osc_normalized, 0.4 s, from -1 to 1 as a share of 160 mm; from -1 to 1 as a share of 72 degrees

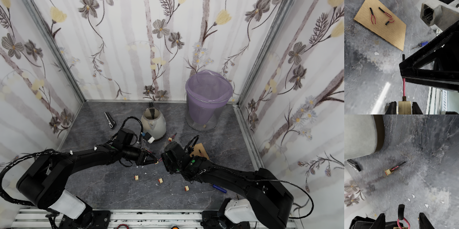R 246 -29 119, 51 48 -71, -62 -36 -69, 36. L 236 18 116, -5 -88 -47, -65 -33 68, 14. Camera -114 -52 864, 65 -2 -76, 0 -100 2

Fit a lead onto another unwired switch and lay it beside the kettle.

[-0.030, -0.161, 0.093, -0.008, 0.011, -0.011, 0.25, 0.035, 0.061, 0.003, 0.004, -0.023, -0.007, 1.00]
